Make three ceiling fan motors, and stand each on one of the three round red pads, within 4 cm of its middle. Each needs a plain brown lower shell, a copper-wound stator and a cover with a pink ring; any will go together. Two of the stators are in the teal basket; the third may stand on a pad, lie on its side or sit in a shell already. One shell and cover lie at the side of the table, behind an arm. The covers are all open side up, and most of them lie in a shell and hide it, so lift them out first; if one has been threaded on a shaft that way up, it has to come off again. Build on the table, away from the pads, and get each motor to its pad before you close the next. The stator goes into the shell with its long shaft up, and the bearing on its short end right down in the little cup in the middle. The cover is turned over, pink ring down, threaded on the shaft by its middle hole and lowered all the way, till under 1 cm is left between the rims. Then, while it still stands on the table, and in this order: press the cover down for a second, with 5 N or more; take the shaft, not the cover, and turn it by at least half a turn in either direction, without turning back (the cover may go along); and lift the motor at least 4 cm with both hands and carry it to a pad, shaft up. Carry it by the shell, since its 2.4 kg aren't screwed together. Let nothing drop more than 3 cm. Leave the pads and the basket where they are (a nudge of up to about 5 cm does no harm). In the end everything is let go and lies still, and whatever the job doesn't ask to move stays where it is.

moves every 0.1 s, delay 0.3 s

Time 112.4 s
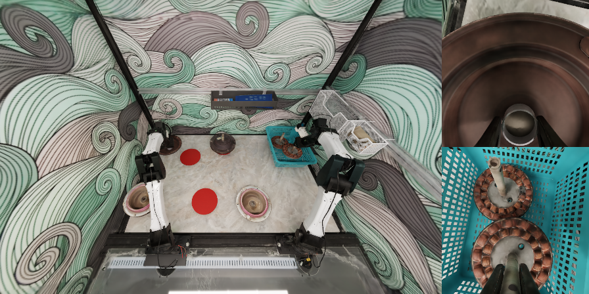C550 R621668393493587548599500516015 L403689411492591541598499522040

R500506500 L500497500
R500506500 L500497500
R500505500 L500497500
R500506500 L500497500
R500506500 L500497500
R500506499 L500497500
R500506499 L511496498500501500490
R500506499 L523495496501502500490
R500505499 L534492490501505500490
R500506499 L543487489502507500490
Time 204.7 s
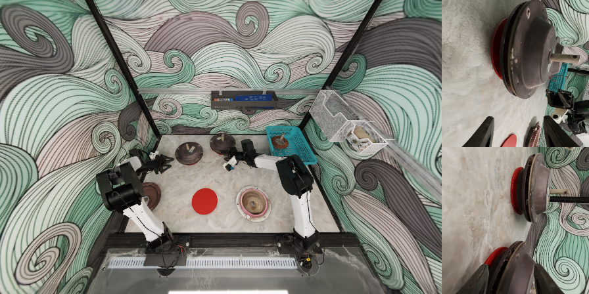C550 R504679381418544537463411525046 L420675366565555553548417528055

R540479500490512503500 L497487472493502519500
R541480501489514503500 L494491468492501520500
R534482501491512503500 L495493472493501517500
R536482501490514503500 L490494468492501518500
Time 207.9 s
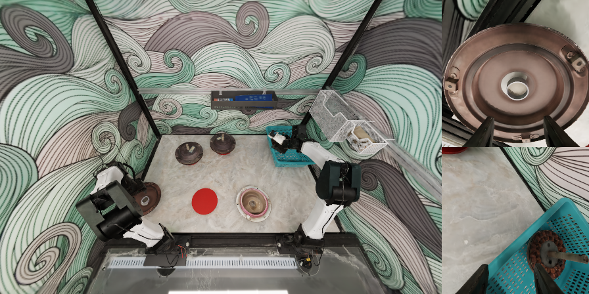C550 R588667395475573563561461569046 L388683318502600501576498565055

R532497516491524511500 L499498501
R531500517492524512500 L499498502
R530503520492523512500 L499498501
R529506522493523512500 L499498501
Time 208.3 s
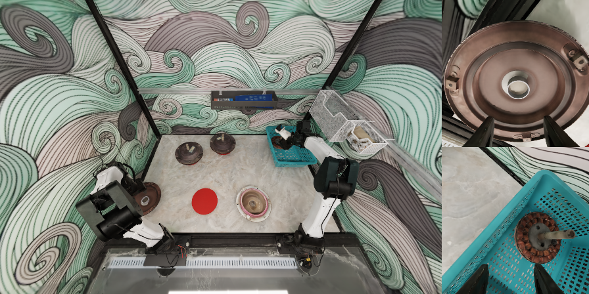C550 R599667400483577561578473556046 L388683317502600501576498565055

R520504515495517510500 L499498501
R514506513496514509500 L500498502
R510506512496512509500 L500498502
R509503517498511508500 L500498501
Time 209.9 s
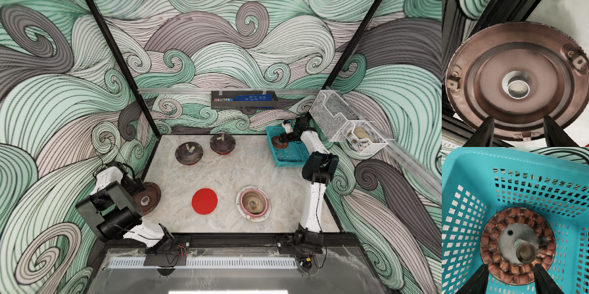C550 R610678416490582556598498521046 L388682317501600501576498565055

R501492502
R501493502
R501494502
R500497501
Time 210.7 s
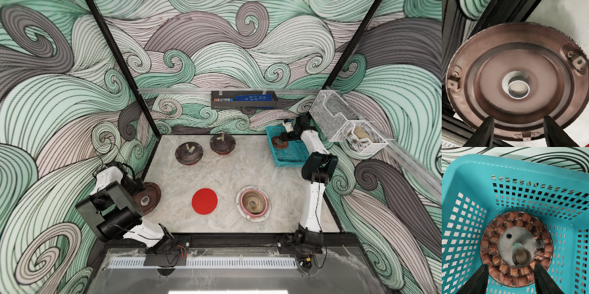C550 R611677417490581557598498520046 L388682317501600502576498565055

hold
hold
hold
R505505502 L500511501
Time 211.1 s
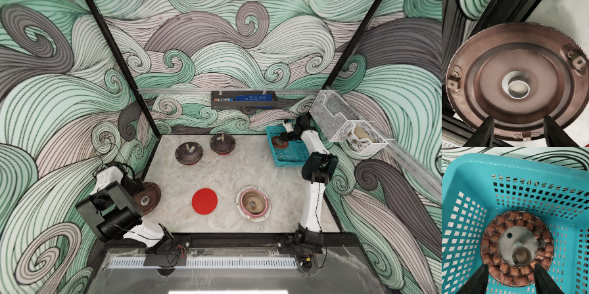C550 R611677417489581557598499520046 L388682317501600502576498565055

R510510505 L501522503
R508517511 L501535502
R503522515 L502545500
R498521514 L502546500
R495518512 L500542501
R497508507 L499529502
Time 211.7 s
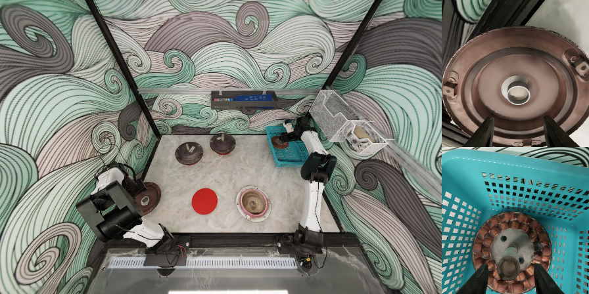C550 R613682420489581557598500519046 L388688318500600503576498565055

R496500504 L500519501
R495496501 L501514500
R495496502 L503513497
R495496501 L504513496
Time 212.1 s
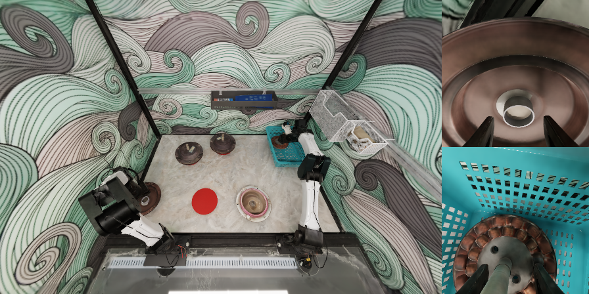C550 R614687422489582557598500519046 L387695318500600503576498565055

R496496501 L505513495498500498500
R496497501 L505511495498500498500
R496497501 L504507497
R497497501 L501503500
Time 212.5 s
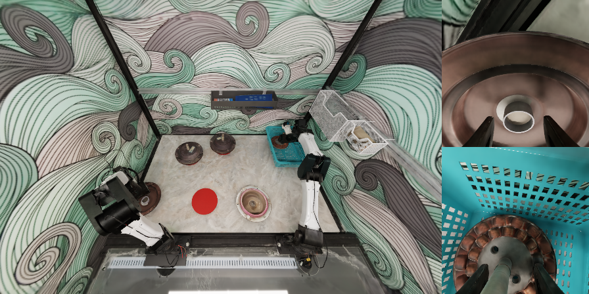C550 R614687422489582557598500519046 L387696319500600504576498565055

R499497501
R502497500501501499460 L500500500500500500460
R503497500501501499460 L501500499499500500460
R503497500501501499476 L501500499499500500460
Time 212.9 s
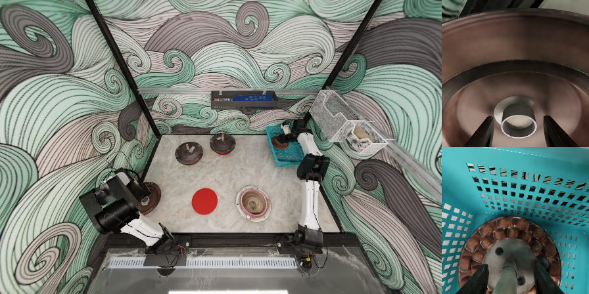C550 R612687423488582557598500520046 L388698318501600503576498565055

R504497500501501499482 L501500499499500499460
R503497500501501499482 L501500500500500499460
R503497500501501499482
R503497500
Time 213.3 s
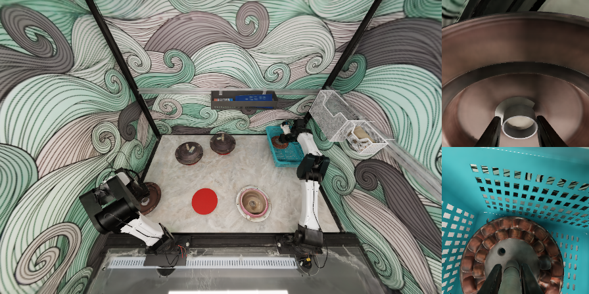C550 R612687423488582557598501520019 L388698318500600502576498565041

R503497501
R503491498 L501492499
R502485496 L501484499
R502478493 L501476499
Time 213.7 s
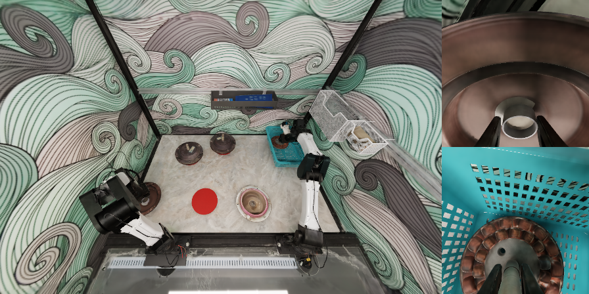C550 R612687423488581557598500520019 L388698318500600502576498565041

R501471491 L499469501
R500468490 L496471505502500503490
R500466491 L495476506504500504490
R500463491 L495480505504500504490
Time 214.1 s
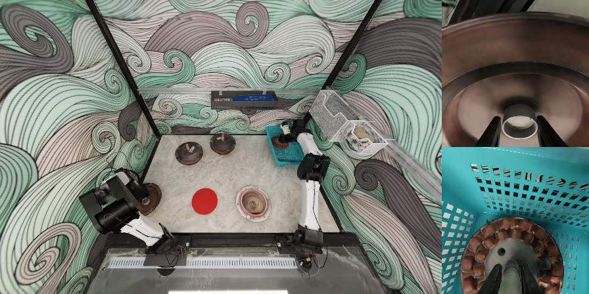C550 R612687422489582557598500520019 L389696316504600498576498565041

R500460493 L495481505504500504490
R499459494 L494482506505500504490
R499459496504499500490 L493482507505500504490
R499459497505499500490 L493484507505500504490
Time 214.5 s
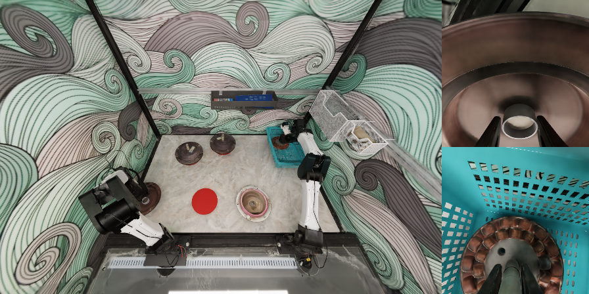C550 R612687420489583554598500519019 L390695316505600497576498565041

R499459499505499500490 L494489506504500503490
R499460499505499500490 L497496502
R499459499506499500490
R499459501506499500490
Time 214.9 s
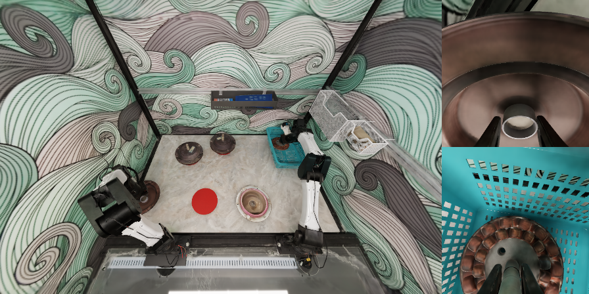C550 R612687419490584553598500519019 L388690318501600502576498565041

R499460502507499500490
R500461507509499500490
R500461512511498500490
R501462517513498500490
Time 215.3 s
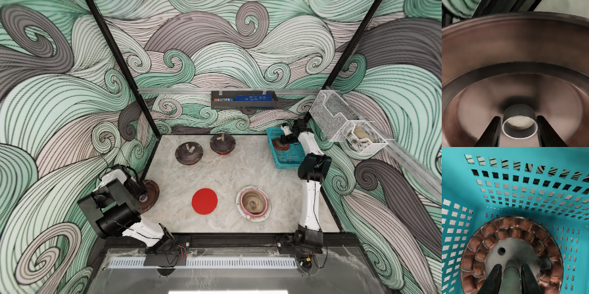C550 R612687416490587548598501518019 L388690318501600502576498565041

R501462519514498499490
R501465521515498499490
R499471519513498499490
R499479518512498500490
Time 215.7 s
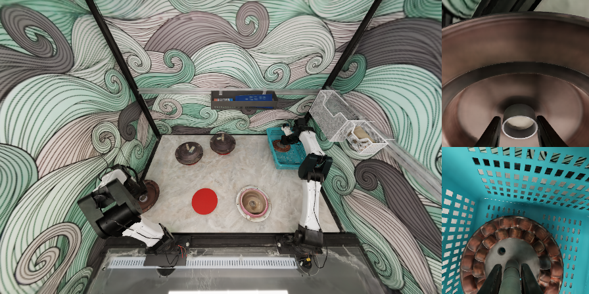C550 R612685414490588546598502518019 L388690318501600502576498565041

R499487516509499500490
R500494513507499499490
R500499509504500499490
R500502506
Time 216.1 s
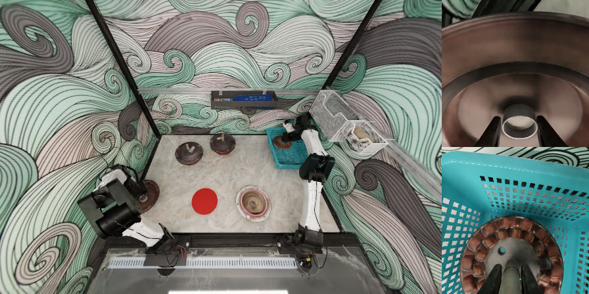C550 R612678416489585552598501519019 L388690318501600502576498565041

R500503504
R501504502
R501505501
R501505500
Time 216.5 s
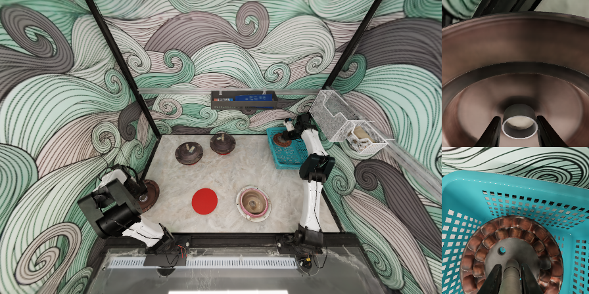C550 R612676419489582556598500519019 L388690318501600502576498565041

R501505500
R501505500
R501505500
R501505500
R501505500
R501505500
R501505500 L510499505499501500490
R501505500 L519497511499502500490
R501505500 L531494514499505500490
R501505500 L539492514500505500490
R501505500 L539490509500504500490
R501505500 L539488507500504500490
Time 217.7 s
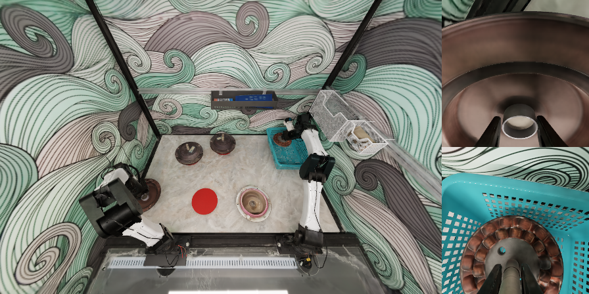C550 R612676419489582557598500519019 L391690321501600502578498563041

R500504500 L540488508499504500490
R500504500 L542490508499504500490
R500504500 L530492504
R500504500 L529492504499501500490
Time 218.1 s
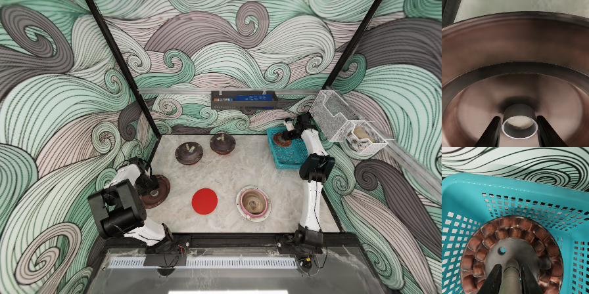C550 R612676419489582557598499519019 L406687327501600503584498553041

R500504500 L531491506499502500490
R500504500 L538490509500505501490
R500504500 L529490508501503501490
R500504500 L527488511501502501490
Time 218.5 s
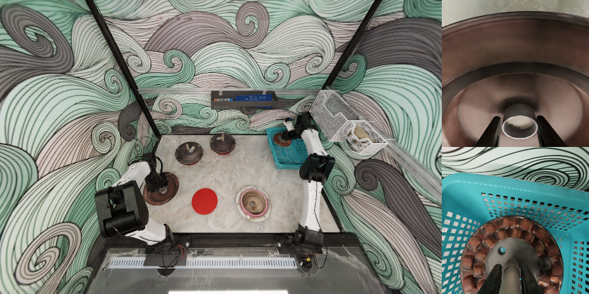C550 R613676419490582557598499519019 L417687329502600501588498548041

R500504500 L529487515502502501490
R500504500 L535486518502505501490
R500504500 L528491514501504501490
R500503500 L527495512499503501490
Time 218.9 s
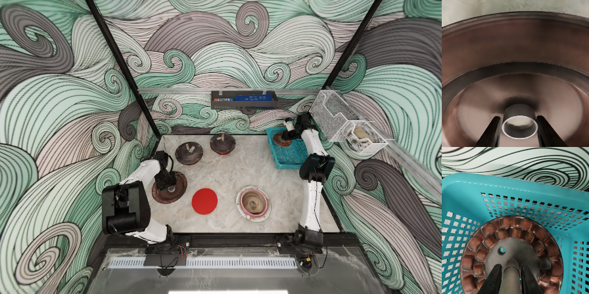C550 R613676419490582557598499519019 L428685332502600501591498541041

R500502500 L529498512498503501490
L536497516498505501490
L528496514499503501490
L527496515499503501490
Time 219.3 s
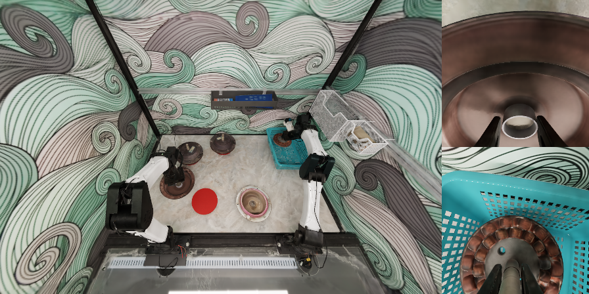C550 R613677419490582556598500519019 L440683337503600503594497533041

L529497515499503501490
L534498519499505501490
L528499514499504501490
L527499515499504502490
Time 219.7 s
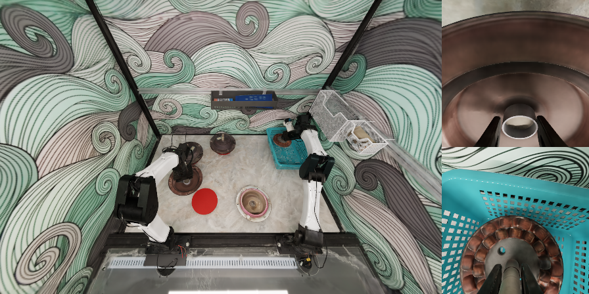C550 R613677419490582556598500519019 L450682341503600502597496526041

L528500516498505502490
L534500521499506502490
L527501516500505501490
L525502514499505502490
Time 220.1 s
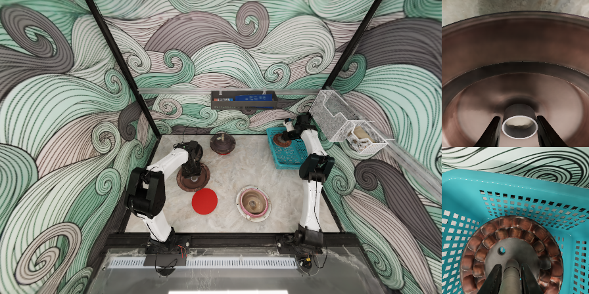C550 R613677419490582556598500519019 L461682347503600502598496518041

L526503516498505502490
L533505523499506502490
L526505517500505501490
L525508514499506502490
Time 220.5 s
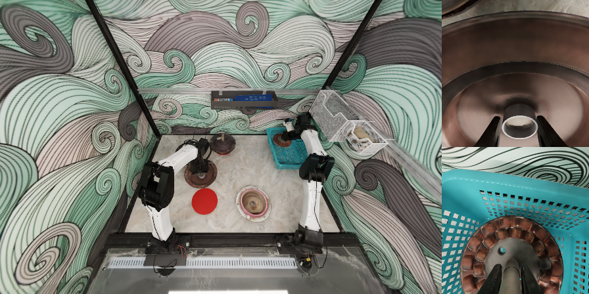C550 R613677419490582556598500519019 L471682352503600501599497510041

L524510516498506502490
L521510518499505502490
L516515513500504502490
L510519505499504502490
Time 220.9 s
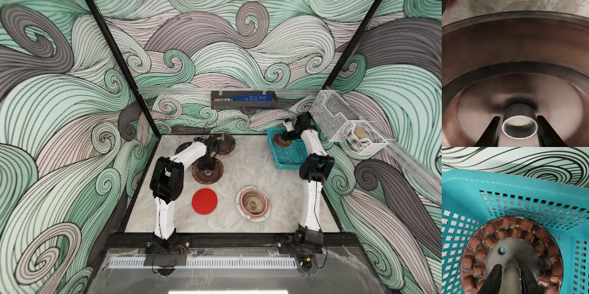C550 R613677419490582556598500519019 L481685358503600501600496503041

L505527504
L503536505
L502536504
L501534502
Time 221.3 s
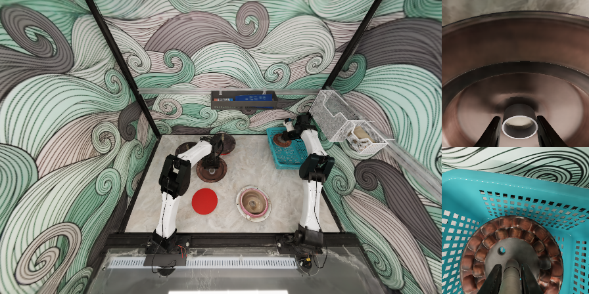C550 R613677419490582556598500519019 L485689361503600501600497499041

L501523503
L501513503
L500511501500500501516
L500511501500500501516
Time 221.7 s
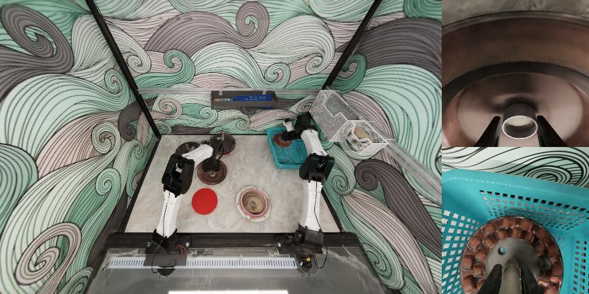C550 R613677419490582556598500519019 L486698361503600500600497499041

L500511501500500501514
L498511498
L497510495497500503500
L497508495497500503500
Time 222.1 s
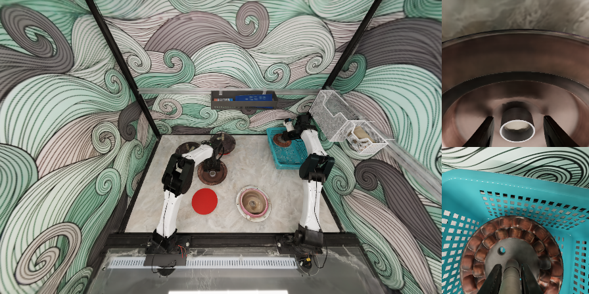C550 R613677419490582556598500519019 L487698363505600503600495498055

L497495495498500502500
L497485495498500502500
L497469495498500502500
L498454497
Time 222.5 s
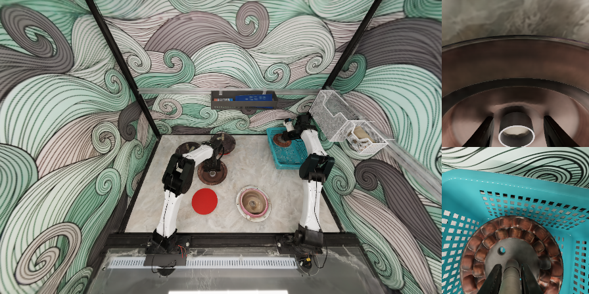C550 R613677419490582556598500519019 L487699363504600503600496498055

L500449501
L500450499
L506457491501503501500
L513462486501507501500
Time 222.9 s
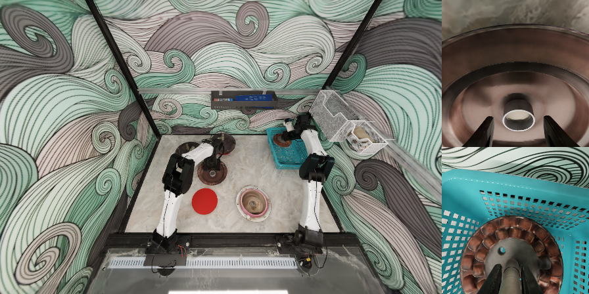C550 R613677419490582556598500519019 L486694362502600500600498498055

L524465480502512500500
L531466477503516500500
L523468484504512499500
L524467485505513498500
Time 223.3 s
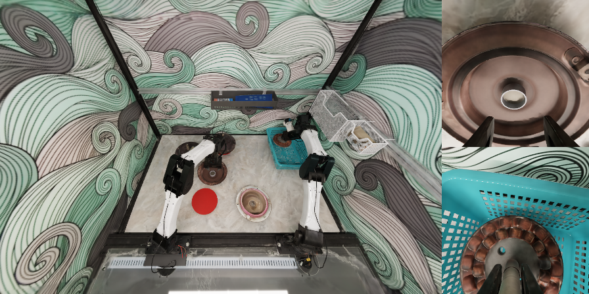C550 R613677419490582556598500519019 L490687359500600498600500492055

L526467484505514497500
L523467487505513497500
L528467484505515497500
L531468481505517497500
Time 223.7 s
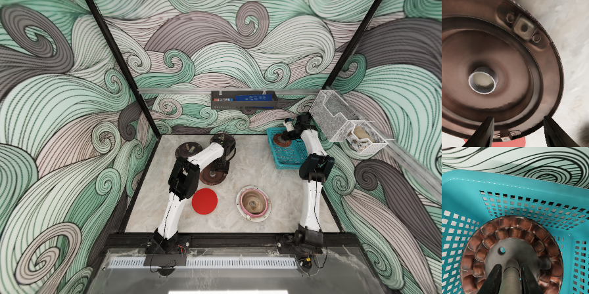C550 R613677419490582556598500519019 L499687352498600496598501479055

L525471484505514497500
L527475481504515497500
L528476480504516497500
L523476485504513496500
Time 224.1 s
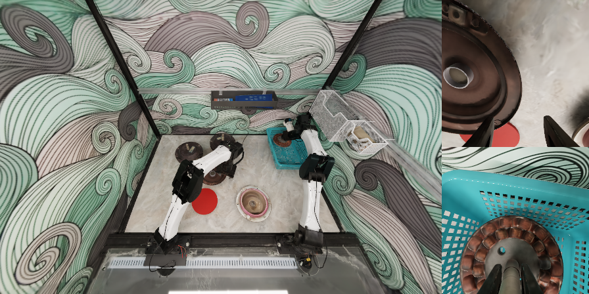C550 R613677419490582556598500519019 L509684345497600497593502463055

L527479482503515496500
L528482480502516497500
L525482484502514497500
L528488480501515497500
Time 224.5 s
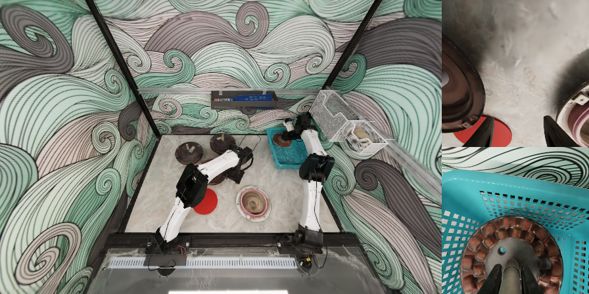C550 R613677419490582556598500519019 L519683337497600499585502447055

L528494476500516498500
L523496480500514499500
L526496478500515498500
L528496477500516498500
